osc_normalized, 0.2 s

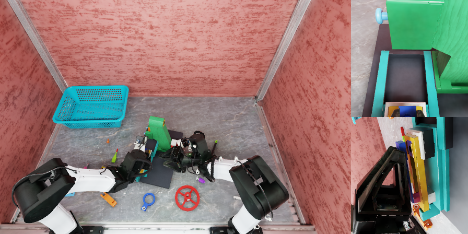R 273 -23 104, 17 91 -39, -24 -35 -91, 44. L 330 65 75, 84 -21 -49, -23 -97 2, 15. Camera -123 -66 882, 63 -1 -78, 0 -100 1

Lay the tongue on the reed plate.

[0.000, 0.000, 0.000, 0.000, 0.000, 0.000, 0.08, 0.000, 0.001, 0.000, 0.000, 0.000, 0.000, 0.78]
